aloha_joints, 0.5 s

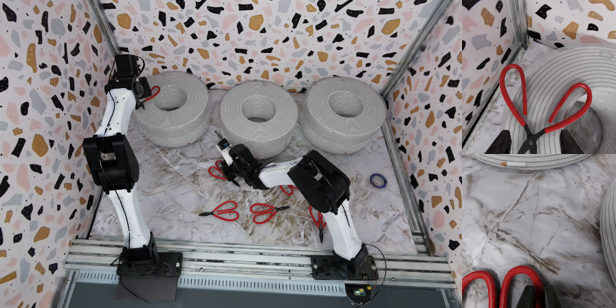R joints 46 126 67 19 3 4, 379 81 13, 57 52 -64, 67 -74 0, 9. L joints 7 121 112 -37 -9 -13, 567 405 207, 67 24 -70, 39 -92 6, 41. Camera -147 48 931, 52 1 -85, 2 -100 0
[0.116, 2.117, 1.959, -0.640, -0.163, -0.229, 0.45, 0.803, 2.205, 1.177, 0.336, 0.045, 0.063, 0.09]

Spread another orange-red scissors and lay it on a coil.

[-0.034, 1.774, 1.744, -0.932, 0.149, -0.367, 0.45, 0.839, 2.030, 1.400, -0.097, 0.207, 0.364, 0.00]
